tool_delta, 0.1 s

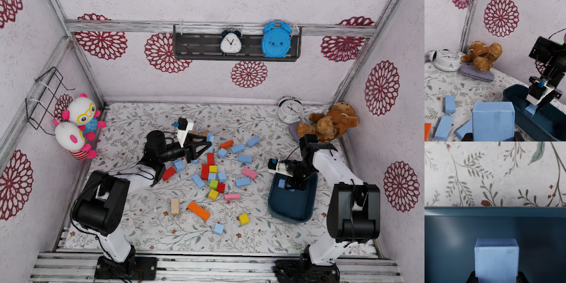R 296 908 435, -22 98 3, 36 5 93, 28. L -16 760 526, 94 3 34, 33 -34 -88, 28. Camera 981, 0 82 57, 100 -1 0

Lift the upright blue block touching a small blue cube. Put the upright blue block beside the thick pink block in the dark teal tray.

R496505519496504498494 L518545514480509506494
